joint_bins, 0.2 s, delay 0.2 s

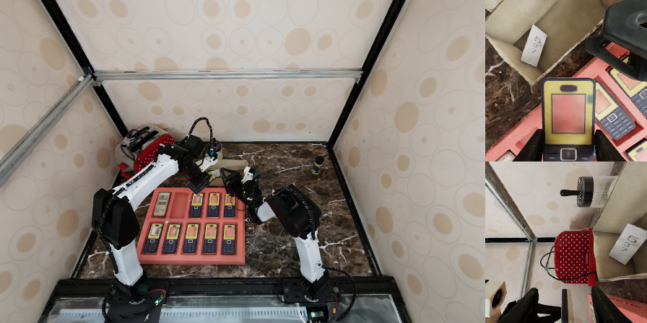R joints 36 119 50 70 -5 90, 423 16 140, 76 64 0, 0 0 -100, 56. L joints -26 109 98 -62 3 15, 378 104 155, 25 -19 -95, -67 -74 -3, 49. Camera -129 -55 885, 64 -1 -77, -1 -100 0

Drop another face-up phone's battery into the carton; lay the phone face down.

131 128 128 128 128 128 151 128 128 128 128 129 128 101
